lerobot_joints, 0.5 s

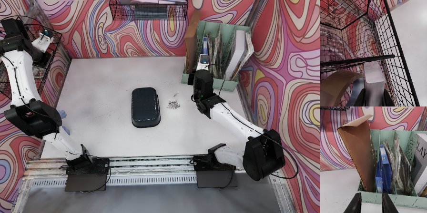R joints 24 66 41 13 31 5, 376 -237 275, 97 -14 -18, -15 -99 1, 28. L joints 21 100 116 -65 -3 46, 410 471 328, 59 28 -76, -23 -84 -49, 22. Camera -187 -44 882, 51 -1 -86, -3 -100 -1
{"right_j1.pos": 23.7, "right_j2.pos": 65.9, "right_j3.pos": 41.4, "right_j4.pos": 12.6, "right_j5.pos": 30.9, "right_j6.pos": 5.3, "right_grip.pos": 30, "left_j1.pos": 20.7, "left_j2.pos": 99.8, "left_j3.pos": 115.7, "left_j4.pos": -64.9, "left_j5.pos": -2.6, "left_j6.pos": 46.3, "left_grip.pos": 24}

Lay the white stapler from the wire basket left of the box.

{"right_j1.pos": 23.7, "right_j2.pos": 65.9, "right_j3.pos": 41.4, "right_j4.pos": 12.6, "right_j5.pos": 30.9, "right_j6.pos": 5.3, "right_grip.pos": 31, "left_j1.pos": 15.6, "left_j2.pos": 95.5, "left_j3.pos": 121.0, "left_j4.pos": -63.1, "left_j5.pos": 2.3, "left_j6.pos": 46.8, "left_grip.pos": 15}
